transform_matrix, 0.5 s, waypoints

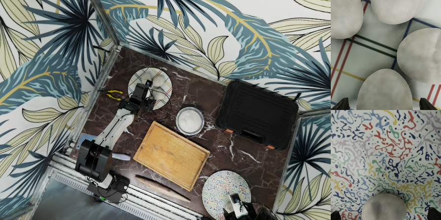R 155 -300 78, 14 14 -98, 71 -71 0, 90. L 466 316 28, 41 -1 -91, 0 -100 1, 79. Camera 331 141 909, 14 6 -99, 42 -91 0
right matrix: 0.692 0.709 0.140 0.155 0.695 -0.706 0.137 -0.300 0.196 0.003 -0.981 0.078; gripper: 0.090
left matrix: 0.911 0.001 0.413 0.466 0.004 -1.000 -0.005 0.316 0.413 0.007 -0.911 0.028; gripper: 0.079

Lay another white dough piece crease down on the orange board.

right matrix: 0.700 0.702 0.133 0.153 0.692 -0.713 0.116 -0.301 0.176 0.010 -0.984 0.079
left matrix: 0.905 -0.003 0.425 0.470 -0.004 -1.000 0.002 0.315 0.425 -0.003 -0.905 0.027
